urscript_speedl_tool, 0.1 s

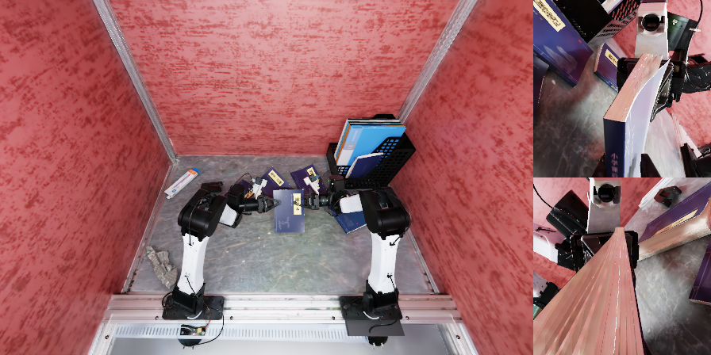R 134 785 502, -99 11 -2, 8 77 63, 14. L 52 789 501, 98 12 17, 20 -76 -61, 19. Camera 883, 1 78 63, 100 -1 0

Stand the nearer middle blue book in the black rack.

speedl(in_tool([0.085, -0.079, -0.011, -0.08, 0.21, -0.74]), a=5) # right
rq_move(255) # right
speedl(in_tool([0.097, 0.062, -0.010, -0.26, 0.00, 0.76]), a=5) # left
rq_move(255) # left
